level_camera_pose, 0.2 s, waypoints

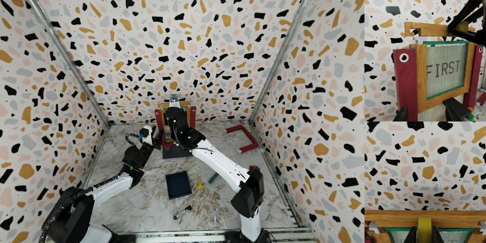R -49 461 526, -12 11 99, 99 0 12, 16. L -134 553 466, 40 -21 89, 91 -2 -41, 40. Camera 865, -2 73 68, 100 2 0
R488615382488511599599500512016 L466638366540479589591498459040

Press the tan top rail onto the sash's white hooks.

R488615381488511599599501512001
